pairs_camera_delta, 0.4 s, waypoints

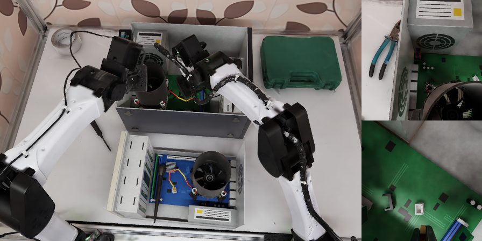R 26 -110 913, -19 5 98, 86 -47 19, 5. L -131 -126 791, 4 -26 97, 100 2 -3, 9. Camera 857, -2 -41 -91

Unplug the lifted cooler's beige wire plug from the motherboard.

R: position x=-8 y=+0 z=+16 rotation rx=+0.8 ry=-0.1 rz=+0.6 grip=-5 | L: position x=+0 y=+0 z=+0 rotation rx=+0.0 ry=-0.1 rz=+0.0 grip=-9
